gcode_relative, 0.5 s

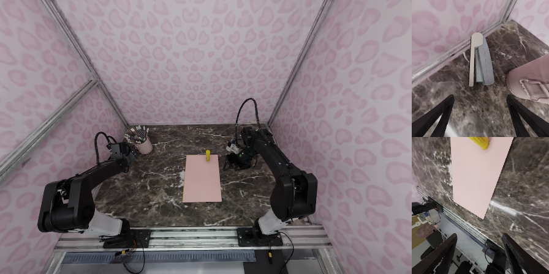R 271 -188 160, -14 48 -87, 22 -84 -50, 73. L 388 424 77, 55 43 -71, 70 -70 13, 87. Camera -47 -60 802, 64 0 -77, -1 -100 0

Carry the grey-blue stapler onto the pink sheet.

T1 G91 G1 X0.0 Y0.0 Z0.0 A0.0 B0.0 C0.0 S72.8
T2 G91 G1 X20.7 Y17.6 Z-24.3 A-0.2 B-0.5 C0.5 S87.8
